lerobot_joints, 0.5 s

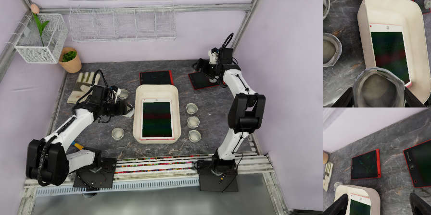R joints 0 106 87 -27 -30 21, 499 -220 199, 60 49 -63, 6 -81 -58, 89. L joints -12 64 39 -29 25 -21, 262 170 134, 40 -54 -74, -12 -83 54, 61. Camera -171 -7 916, 50 -1 -87, 2 -100 2
{"right_j1.pos": 0.2, "right_j2.pos": 106.5, "right_j3.pos": 87.4, "right_j4.pos": -27.0, "right_j5.pos": -29.8, "right_j6.pos": 20.5, "right_grip.pos": 97, "left_j1.pos": -12.1, "left_j2.pos": 64.5, "left_j3.pos": 39.4, "left_j4.pos": -29.4, "left_j5.pos": 25.1, "left_j6.pos": -21.1, "left_grip.pos": 66}

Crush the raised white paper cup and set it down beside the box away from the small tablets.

{"right_j1.pos": -4.3, "right_j2.pos": 116.1, "right_j3.pos": 99.5, "right_j4.pos": -37.1, "right_j5.pos": -11.7, "right_j6.pos": 9.6, "right_grip.pos": 98, "left_j1.pos": -13.3, "left_j2.pos": 61.4, "left_j3.pos": 36.2, "left_j4.pos": -33.0, "left_j5.pos": 3.5, "left_j6.pos": -11.5, "left_grip.pos": 62}
